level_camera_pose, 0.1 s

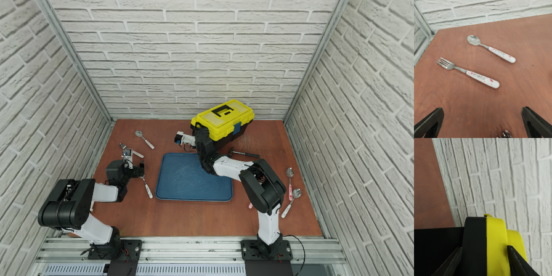R -43 679 599, -22 15 96, 18 -96 19, 53. L -377 827 500, -6 46 89, 99 13 0, 90. Camera 895, 1 78 62, 100 -1 0
R489670400478515596518404519053 L406707375494546589599513500090

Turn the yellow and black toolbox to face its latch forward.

R496674411508516598517403515042
